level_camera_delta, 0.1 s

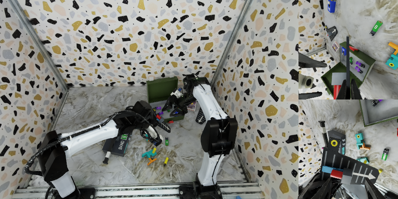R 99 659 466, -65 75 -6, 75 64 -12, 54. L 39 680 408, 62 69 38, -66 72 -23, 5. Camera 884, 0 77 64, 100 0 0

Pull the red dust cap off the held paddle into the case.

R478485471507485507481 L461505458485505502495
